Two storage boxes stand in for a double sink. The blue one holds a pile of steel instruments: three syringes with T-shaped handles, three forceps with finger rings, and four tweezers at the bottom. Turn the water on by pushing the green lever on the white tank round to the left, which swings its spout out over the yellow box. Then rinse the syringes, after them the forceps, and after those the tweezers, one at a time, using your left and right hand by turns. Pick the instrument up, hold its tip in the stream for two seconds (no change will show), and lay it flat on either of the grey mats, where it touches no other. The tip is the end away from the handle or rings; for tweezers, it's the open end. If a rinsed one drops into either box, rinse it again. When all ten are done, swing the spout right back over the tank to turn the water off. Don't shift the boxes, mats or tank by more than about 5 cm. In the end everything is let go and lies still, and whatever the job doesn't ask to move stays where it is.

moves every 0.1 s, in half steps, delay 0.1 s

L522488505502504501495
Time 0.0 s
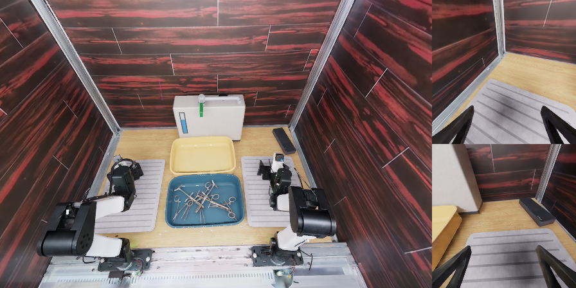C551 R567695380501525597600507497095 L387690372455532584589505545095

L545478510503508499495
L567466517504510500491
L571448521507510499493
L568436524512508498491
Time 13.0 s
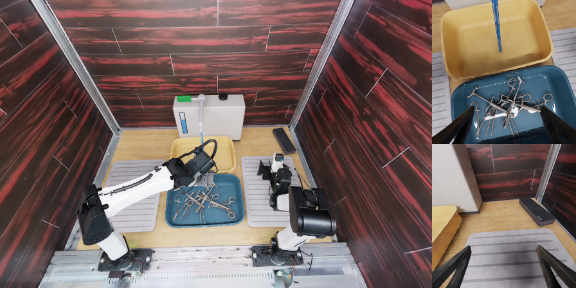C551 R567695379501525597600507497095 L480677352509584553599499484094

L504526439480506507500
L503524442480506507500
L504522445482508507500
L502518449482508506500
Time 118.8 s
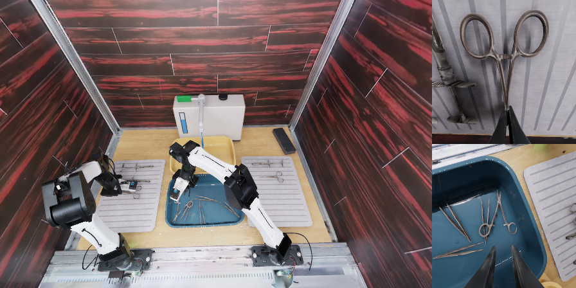C551 R460698342473590466408485535024 L380715351501600503498503400005

R490510487491496501500 L512514472490502493496
R495508491493498501500 L512510472490502493496
R498502495 L512508471490502492496
L512508471490502492496
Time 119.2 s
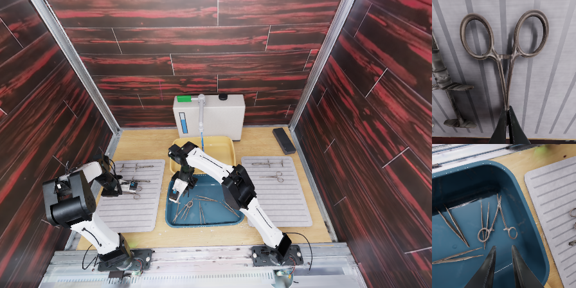C551 R458699340473589462407486534024 L379717351500600503498503400005

L512508471490502492496
L513506473492502492496
L514504478492502492496
L513500486496500494496
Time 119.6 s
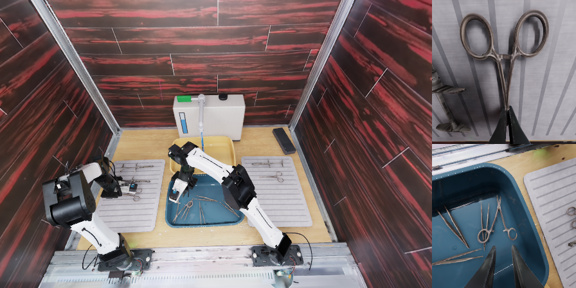C551 R458699340473588461407486534024 L380718348502600500498500400005

L507498494
L505498498
hold
hold
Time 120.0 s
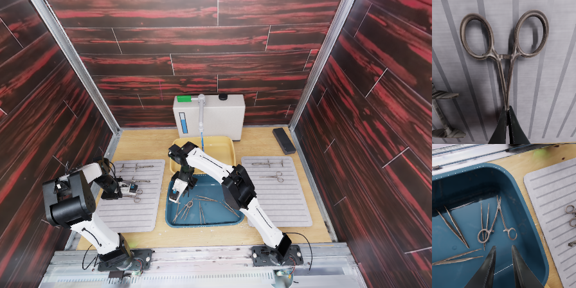C551 R458699340473588461407486534024 L381718347504600498497498400005

hold
hold
L499498502
L499496502
L498496504
L498496504
L498496504
L498496504
L498496504
L498496504
L498498504
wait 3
R494516482499500493505 L499498502499500502520
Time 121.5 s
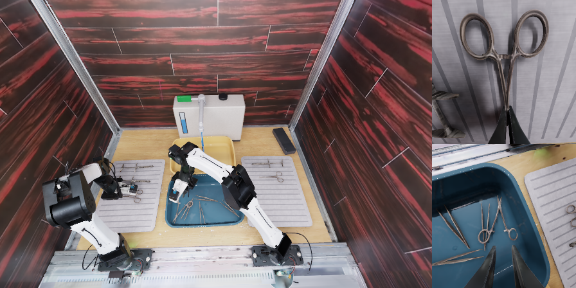C551 R458699340473588461407487534024 L381718347504600498497499400005

R487532464495500487505 L499498502499500502520
R479550446493500482506 L499498502499500502515
R474566437490500478500
R479578446490502478500 L497484501
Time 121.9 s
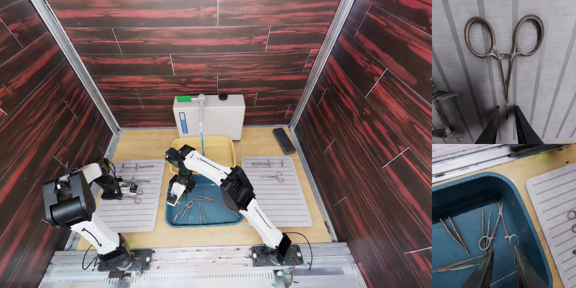C551 R457701334476588459406490534030 L381718347504600498498499400024

R486584461490504478500 L497470501
R494576482494506484500 L497446501
R495566496498504490500 L498426499
R497554501500504494500 L500414494
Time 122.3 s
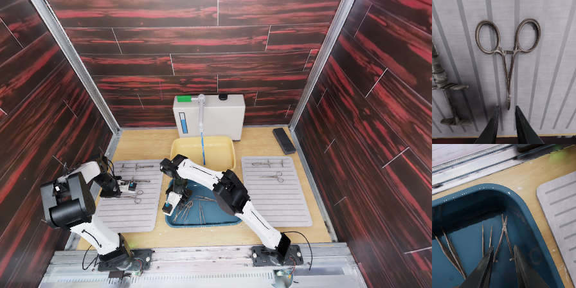C551 R455708328483588455406499534030 L381714348504600499498499400024

R495548502 L503410488
R496544500 L505428483493502497500
R496544500 L507436479491502496500
R497546501 L507440479491502496500
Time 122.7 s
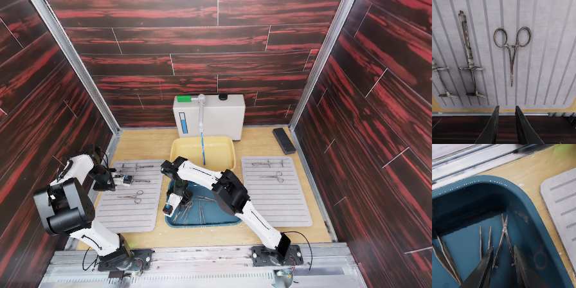C551 R455712328483588455406499535030 L380700350502600503498503400024

R498548499500500494500 L507458483493502497500
R498550499500500494500 L505476487494502498500
R499552497500500494500 L506494485494502498500
R501554498500500494500 L504502491494502498500
